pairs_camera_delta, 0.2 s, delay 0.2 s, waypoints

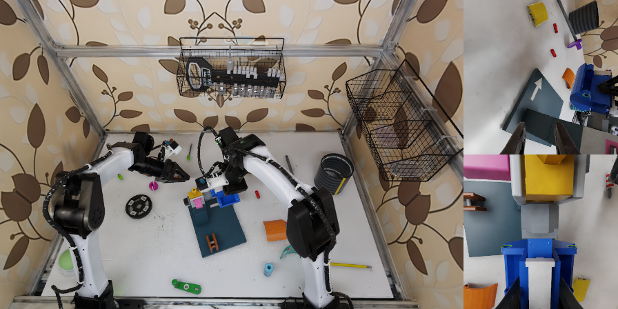R -20 112 861, -28 55 79, -32 -83 46, 32. L -170 84 933, 84 35 42, 50 -22 -83, 28. Camera 901, -2 -63 -78

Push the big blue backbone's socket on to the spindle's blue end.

R: position x=-19 y=+5 z=-3 rotation rx=-1.5 ry=-1.8 rz=+0.0 grip=-32 | L: position x=+0 y=+0 z=+0 rotation rx=+0.4 ry=+0.0 rz=+0.5 grip=+1
